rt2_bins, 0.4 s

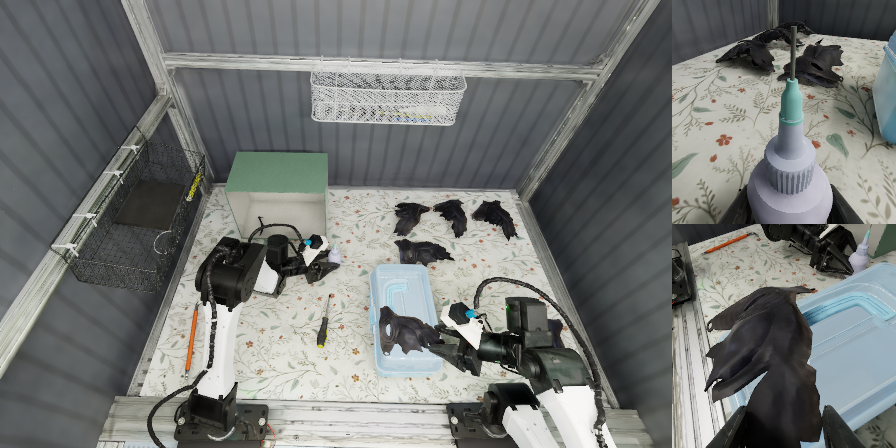R 134 -171 163, 34 78 -53, 89 -45 -9, 46. L 421 58 33, 32 -92 -22, -94 -34 3, 43. Camera -114 58 877, 62 -1 -78, -1 -100 1

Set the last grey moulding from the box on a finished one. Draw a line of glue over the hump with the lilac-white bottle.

0 131 128 138 127 121 128 157 130 128 138 126 123 128 149
